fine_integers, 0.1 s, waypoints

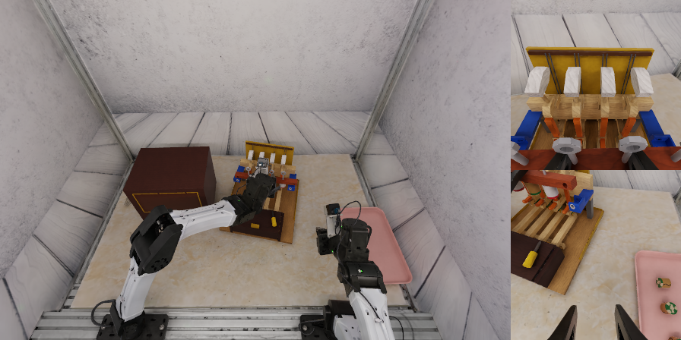R 245 -288 175, 79 12 -60, 15 -99 -1, 36. L 458 -103 195, 93 -22 -30, -22 -97 4, 49. Camera -129 -73 881, 67 1 -74, 0 -100 -1
24529,-28825,17486,-27387,-2019,-13673,3613,45771,-10332,19460,23989,-2351,17508,4851

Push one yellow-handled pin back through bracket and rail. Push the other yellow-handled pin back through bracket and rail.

24508,-28786,17453,-27435,-1987,-13668,3585,47035,-10435,17350,25753,-2635,15188,480
